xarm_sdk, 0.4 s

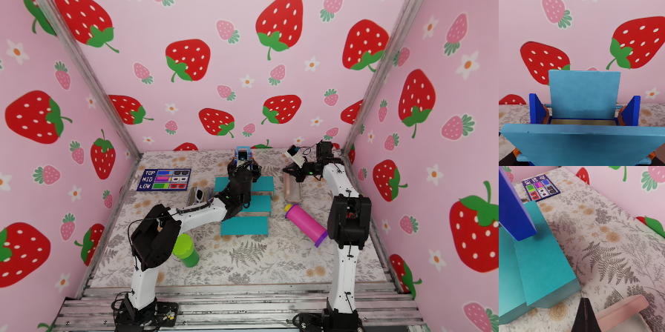R 547 -167 145, 32 79 -52, 90 -42 -8, 0. L 507 14 240, 99 8 -9, 7 -100 -3, 72. Camera -77 -64 900, 64 6 -76, 7 -100 -2
right.set_servo_cartesian([546.6, -167.0, 145.5, -171.0, -58.5, 57.4])
right.set_gripper_position(0)
left.set_servo_cartesian([506.7, 13.9, 239.9, -163.9, -84.6, -11.9])
left.set_gripper_position(632)

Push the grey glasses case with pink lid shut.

right.set_servo_cartesian([556.8, -160.4, 119.5, -179.3, -58.0, 67.1])
left.set_servo_cartesian([507.0, 13.7, 241.1, -164.7, -84.7, -11.0])
left.set_gripper_position(280)
